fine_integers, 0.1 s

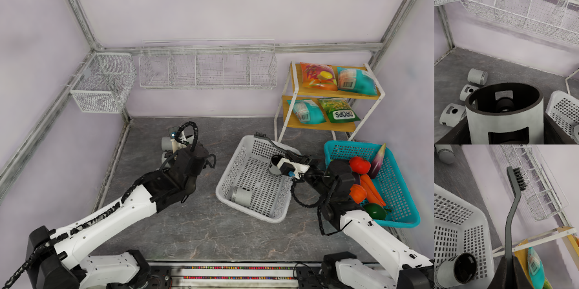R 339 -194 235, 86 49 -11, 34 -41 85, 8. L 326 145 285, 93 7 -37, 16 -97 20, 67. Camera -120 39 852, 63 2 -78, 1 -100 -2
33948,-19399,23509,15245,14772,18372,823,32636,14526,28490,25082,3738,17225,6683

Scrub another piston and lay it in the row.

35951,-21770,25603,14730,15193,17863,0,31561,16349,25062,26340,5909,16086,4982
